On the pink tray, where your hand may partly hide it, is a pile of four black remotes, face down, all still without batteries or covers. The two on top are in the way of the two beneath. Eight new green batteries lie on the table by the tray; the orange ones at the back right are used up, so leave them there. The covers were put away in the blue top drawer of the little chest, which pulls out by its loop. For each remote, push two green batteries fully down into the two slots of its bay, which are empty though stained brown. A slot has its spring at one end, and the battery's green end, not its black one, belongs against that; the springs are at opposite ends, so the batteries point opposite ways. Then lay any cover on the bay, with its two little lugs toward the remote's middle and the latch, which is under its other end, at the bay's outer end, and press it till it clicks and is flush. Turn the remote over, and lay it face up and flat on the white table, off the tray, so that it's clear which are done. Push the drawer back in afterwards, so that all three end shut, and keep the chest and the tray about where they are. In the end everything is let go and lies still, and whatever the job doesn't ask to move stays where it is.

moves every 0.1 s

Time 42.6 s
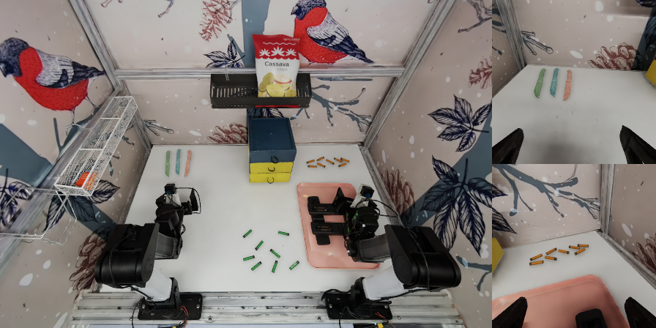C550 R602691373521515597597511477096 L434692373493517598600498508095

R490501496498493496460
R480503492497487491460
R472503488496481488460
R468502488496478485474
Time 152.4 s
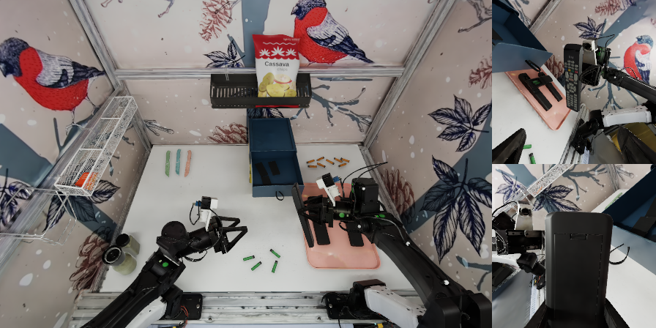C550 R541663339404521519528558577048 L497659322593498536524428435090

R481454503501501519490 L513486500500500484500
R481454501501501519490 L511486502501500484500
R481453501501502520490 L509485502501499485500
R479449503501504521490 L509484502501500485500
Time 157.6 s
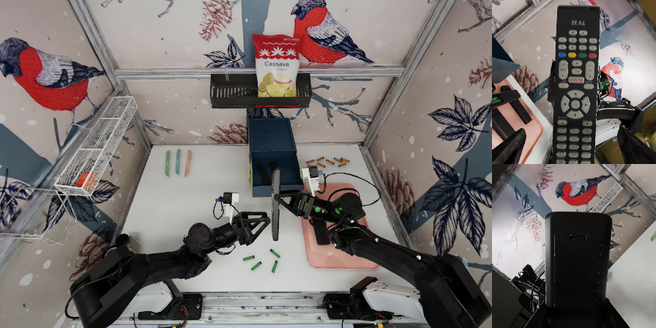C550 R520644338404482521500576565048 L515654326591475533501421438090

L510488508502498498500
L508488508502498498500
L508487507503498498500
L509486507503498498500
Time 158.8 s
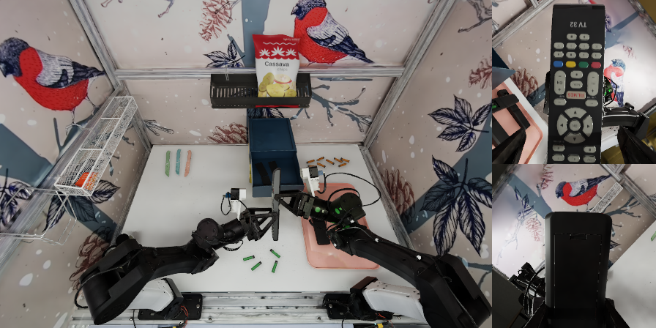C550 R520644338404482521500576565048 L520651329591475534501422438090

L502492503
L501495502
hold
hold
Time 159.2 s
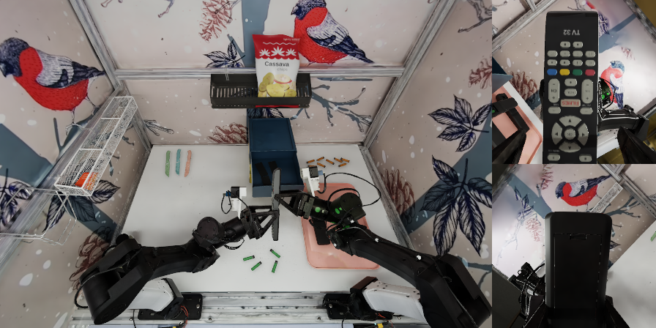C550 R520644338404482521500576565048 L521650329590473534501423437090

L500500500500500500460
L500500500500500500460
L500500500500500500460
L500499500501500499480
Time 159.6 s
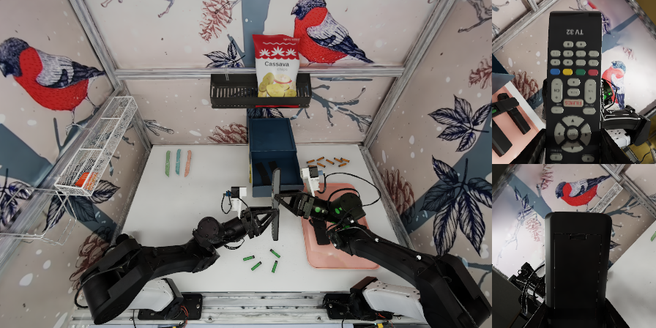C550 R520644338404481521500576565048 L521650330590474535502422437049

L500498499501501499483
L500498499501501499483
L500498499501501499483
L499498500
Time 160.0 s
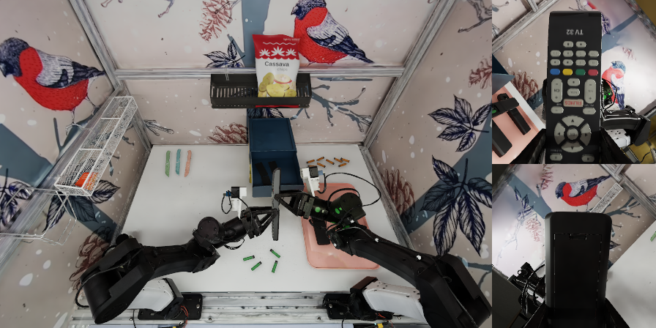C550 R520644338404481521500576565048 L521650330590474535502422437048

L499498499
L499498499
L500498498
L500498498
L500498498
L500498499
L500498499
L500498498
L500498498
L500498498
L500498499
L500498499
L500498499
L500498498
L500498498
L500498498
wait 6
R500500500500500500528
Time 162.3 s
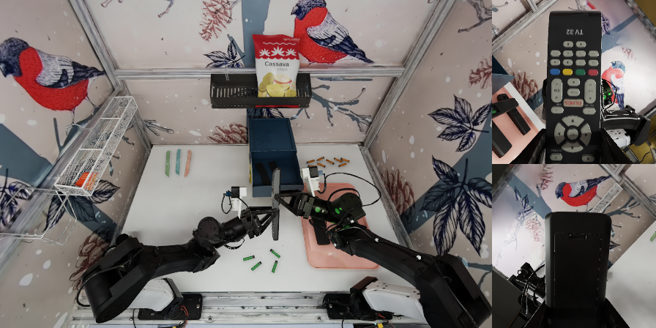C550 R520644338404481521500576565051 L521650330590473534501423437048

R500500500500500500528
R500500500500500500521
L498500504499497500490
L498501506499496500490
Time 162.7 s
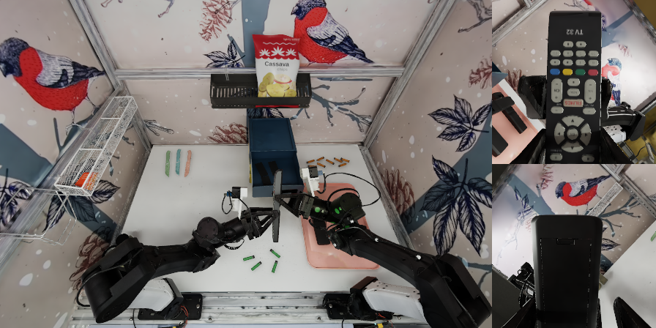C550 R520644338404482521500576565074 L521650328591473531499423436048

L498501506499496500490
R508501499500501499500 L498501505499497501490
R515503497500501497500 L499502504
R521505496499502495500 L499502503
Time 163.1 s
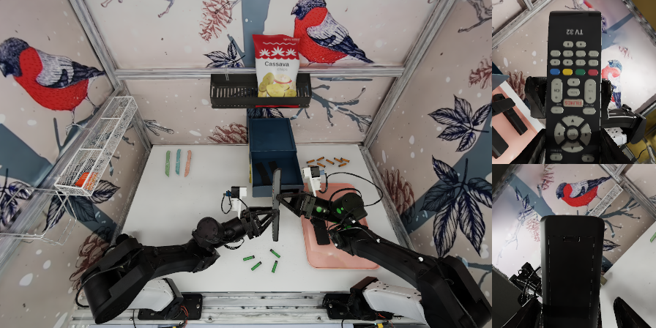C550 R522643338404481522500575566074 L521649329590472533500423436048

R525510496498502493500 L500503502
R525518498496502490500 L490501502499498503490
R524525502494502487500 L480499501498498505490
R515527508493502485472 L467499500498497508490
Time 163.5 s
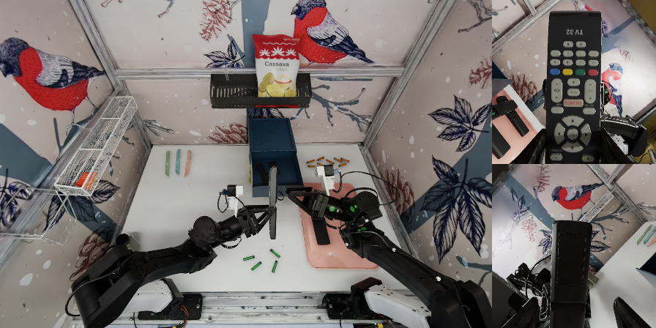C550 R530643339405487527509574567068 L516646330589472536502423436048

R506524512493502485472 L460508501496497511490
R500518514494501486484 L465521501493499515490
R499516518495503486500 L470538504489500519490
R500519521494504485500 L474551507486500523490
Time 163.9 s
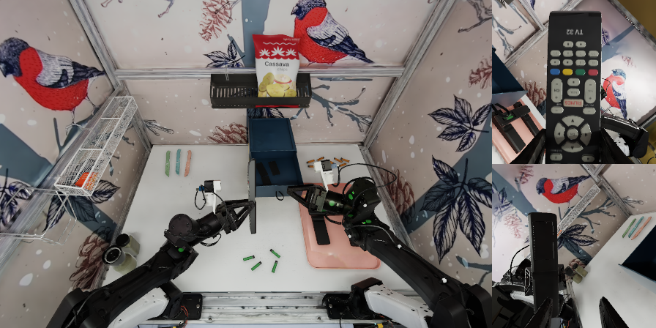C550 R530644344404499529519574565047 L502642331588478543512424436048

R501519518495504486500 L480552506486500521490
R502518520495505486500 L480554506486500521490
R502518521495506485500 L479553506487500521490
R502516520496506486500 L479547506489500519490
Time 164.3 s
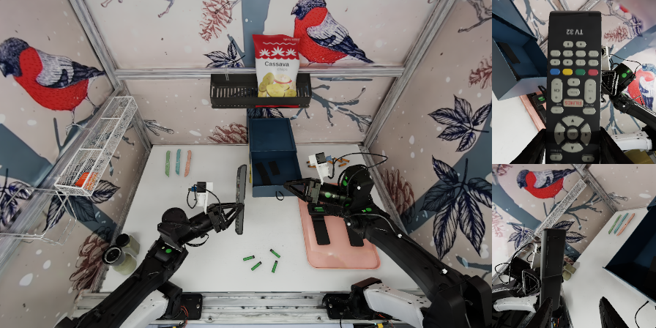C550 R529646350406511533530572562047 L493654335587499550531422446048

R502517519496506486500 L477542505490500519490
R503518519495506485500 L475537504491500518490
R502517518495505486500 L477529503493500516490
R502516517496505486500 L476528503493500516490
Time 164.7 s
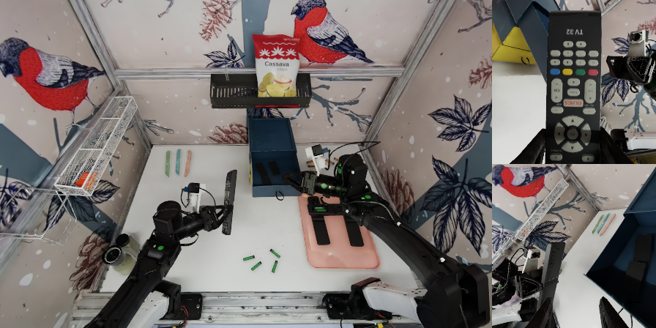C550 R529647358410522539542569559047 L484665339582519555547424456048

R501517516496504485500 L475530503493501517490
R501516514496504487500 L476527503493501515490
R501515516496504486500 L474529503492500516490
R501516516496504485500 L473531503491500516490
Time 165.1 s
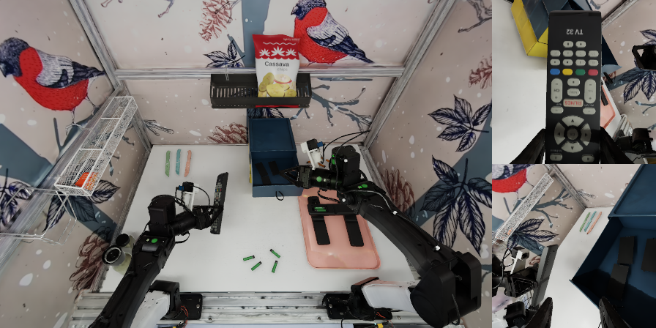C550 R529649364415533542553565555047 L475672342574535558562431463048

R501514515496504486500 L476527502492501514490
R502514515496504486500 L474527503492500515490
R503516515495505485500 L472528504492500516490
R502515514495504487500 L473526504493499514490
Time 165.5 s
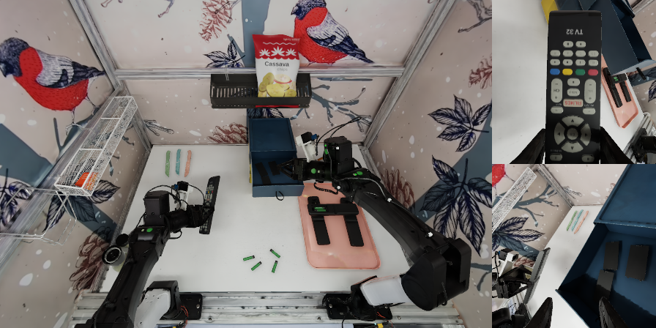C550 R528650371422543545562558552047 L465679345564550558574439471048

R502515514495504486500 L471527505493498515490
R503516515495504485500 L469527504492498516490
R503514513496504486500 L471523505493498514490
R503515514496504486500 L468523505492497515490
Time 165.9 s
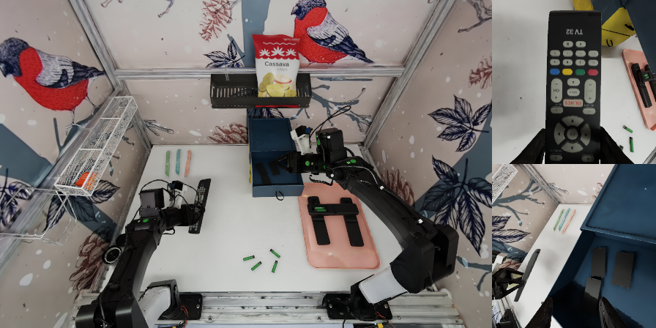C550 R527651377429552548571552548047 L455686348552563557584450478048

R504516514495504485500 L466523504492497515490
R503515513495504486500 L468522504492497514490
R504516512495504486500 L466521504492496514490
R504518511494504485500 L464522503492496515490
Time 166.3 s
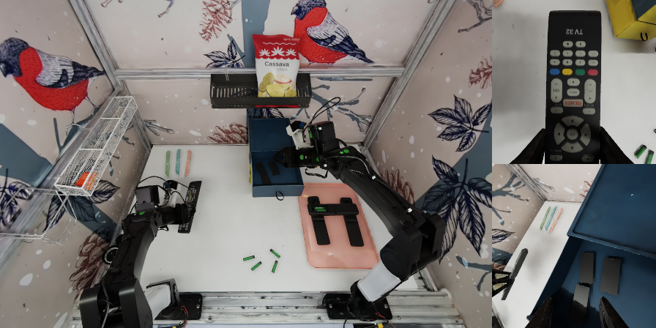C550 R527652383438560550578544544047 L445692351538574556592464485048

R504516510495504486500 L467519503492496513490
R504518510495504486500 L465520503491496514490
R505521508494505485500 L463521504491496515490
R505519507495504486500 L465519503492496513490
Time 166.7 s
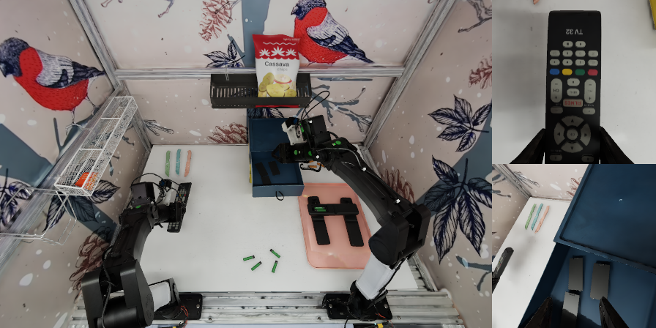C550 R526654388447567552585535540047 L433697353522582553597478492048

R505521507495504485500 L465523503492495514490
R506524506494505484500 L464525504492495515490
R506521504494504486500 L469522505494495512490
R506525500494504486500 L477529504495496510490
